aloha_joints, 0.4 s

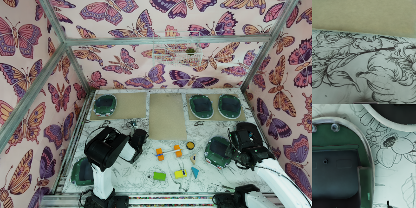R joints 10 51 35 -51 17 43, 201 -316 101, 41 -22 -88, -57 -82 -6, 44. L joints -29 111 30 45 -33 -21, 382 199 12, 86 15 -49, 17 -99 -1, 22. Camera -116 61 883, 63 1 -77, -1 -100 -2
[-0.504, 1.942, 0.525, 0.785, -0.578, -0.360, 0.23, 0.182, 0.891, 0.609, -0.891, 0.293, 0.742, 0.46]

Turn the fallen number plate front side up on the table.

[-0.505, 1.939, 0.525, 0.795, -0.582, -0.362, 0.00, 0.182, 0.891, 0.609, -0.891, 0.293, 0.742, 0.46]
